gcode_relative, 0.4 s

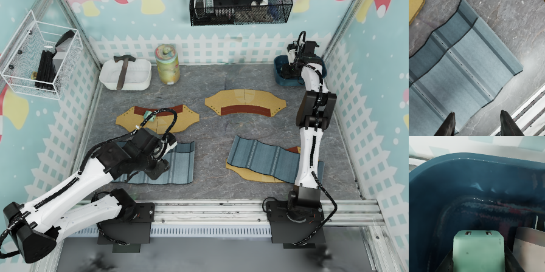R 658 -387 33, 62 10 -78, 17 -99 1, 40. L 142 166 133, 30 -30 -91, -70 -71 0, 42. Camera -169 4 902, 48 1 -88, -1 -100 -2

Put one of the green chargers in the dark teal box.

T1 G91 G1 X0.4 Y-0.9 Z-0.1 A0.2 B-0.4 C-0.1 S13.8
T2 G91 G1 X0.0 Y0.0 Z0.0 A0.0 B0.0 C0.0 S41.6
